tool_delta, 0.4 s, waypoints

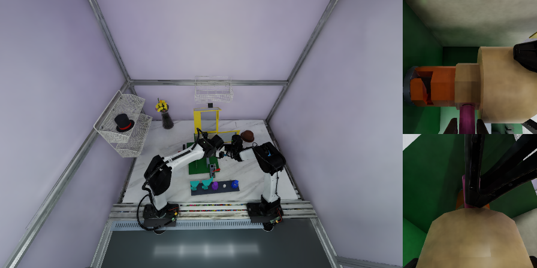R 70 769 490, -99 11 7, -5 -84 54, 82. L 27 738 447, -7 84 54, 99 1 11, 15. Camera 892, 1 78 62, 100 -1 0

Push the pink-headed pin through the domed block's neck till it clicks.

R501499502500500500459 L500500487501501500519
